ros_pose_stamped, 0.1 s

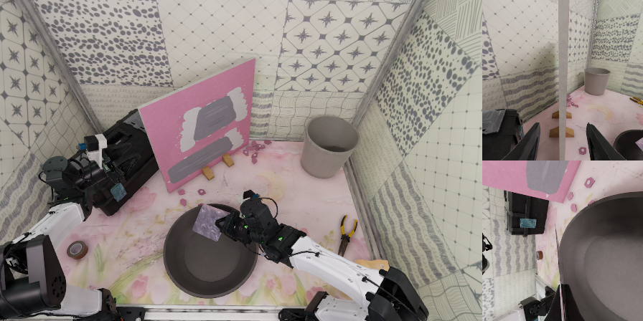R 234 -11 172, 42 72 -55, -6 -58 -81, 2. L 399 259 304, 65 -76 7, -76 -65 0, 52. Camera -104 -54 903, 62 -2 -78, 0 -100 3
right_pose: {position: {x: 0.2338, y: -0.0109, z: 0.1721}, orientation: {x: -0.871, y: 0.122, z: -0.178, w: 0.441}}
right_gripper: {position: 0.0024}
left_pose: {position: {x: 0.3988, y: 0.2589, z: 0.3040}, orientation: {x: 0.619, y: -0.286, z: 0.664, w: 0.307}}
left_gripper: {position: 0.0517}

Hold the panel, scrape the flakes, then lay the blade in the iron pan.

right_pose: {position: {x: 0.2165, y: -0.0047, z: 0.1468}, orientation: {x: -0.866, y: 0.182, z: -0.139, w: 0.445}}
right_gripper: {position: 0.0000}
left_pose: {position: {x: 0.3990, y: 0.2590, z: 0.3040}, orientation: {x: 0.619, y: -0.285, z: 0.664, w: 0.308}}
left_gripper: {position: 0.0526}
